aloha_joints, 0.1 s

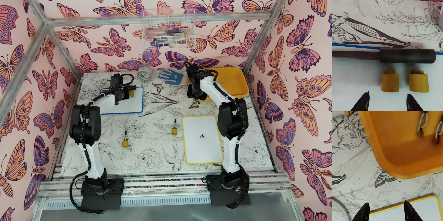R joints 17 119 102 -59 11 32, 447 -196 110, 27 -11 -96, -28 -96 3, 43. L joints -10 117 79 -12 -10 -10, 522 244 71, 65 6 -76, 8 -100 0, 48. Camera -150 -9 974, 51 -1 -86, -4 -100 -1
[-0.182, 2.049, 1.387, -0.211, -0.168, -0.182, 0.51, 0.302, 2.078, 1.787, -1.032, 0.199, 0.560, 0.47]

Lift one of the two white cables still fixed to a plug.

[-0.182, 2.049, 1.387, -0.211, -0.168, -0.182, 0.51, 0.389, 2.015, 1.728, -1.076, 0.187, 0.637, 0.48]
